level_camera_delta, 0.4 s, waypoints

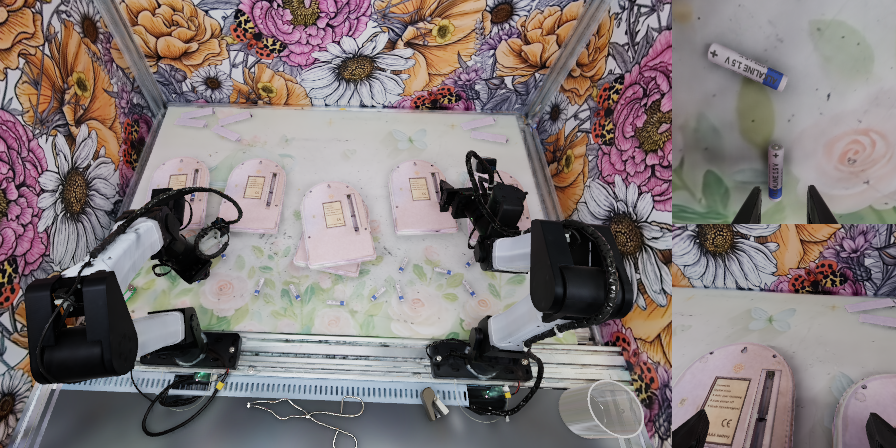R 299 727 543, -15 30 94, 99 5 14, 93. L -315 802 348, 7 100 7, 76 -1 -64, 27. Camera 842, 0 86 51, 100 0 0

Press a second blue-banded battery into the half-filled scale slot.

R500500500 L495519508501503500501
